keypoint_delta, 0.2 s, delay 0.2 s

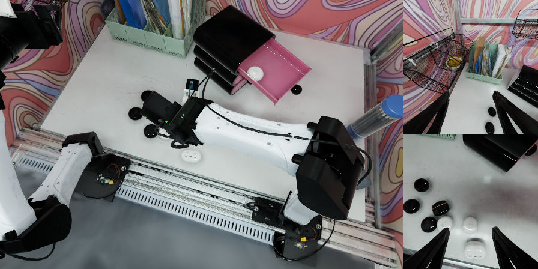R -30 585 293, 4 84 55, 99 3 -12, 70. L -330 309 402, 4 27 96, 100 0 -4, 72. Camera 696, 0 92 39, 100 0 0

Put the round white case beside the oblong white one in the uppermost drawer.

R491526490501503500510495503 L500500500504500500495500500
